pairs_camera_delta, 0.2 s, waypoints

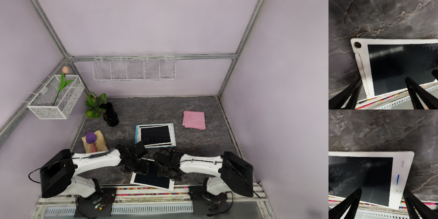R 23 384 790, -16 61 77, 97 23 2, 87. L -146 364 804, 20 65 73, 97 0 -26, 90. Camera 874, 0 -64 -77

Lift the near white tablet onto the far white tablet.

R: position x=-13 y=-14 z=-12 rotation rx=+0.5 ry=-2.0 rz=+1.6 grip=-1 | L: position x=+11 y=-5 z=-4 rotation rx=-0.7 ry=+2.8 rz=-1.8 grip=+1
